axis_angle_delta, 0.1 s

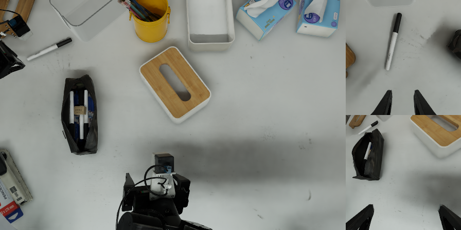R 189 42 125, 68 28 -68, 11 -95 -28, 88. L 472 377 91, 25 -28 -93, -77 -64 -1, 28. Camera 153 6 868, 23 -2 -97, 0 -100 2

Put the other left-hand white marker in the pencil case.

right position: 0.0 0.0 0.0; rotation: 0.35 0.54 0.77 0.1; gripper: 8.9
left position: 2.4 0.0 0.4; rotation: -0.41 -0.62 -0.67 12.6; gripper: 2.8
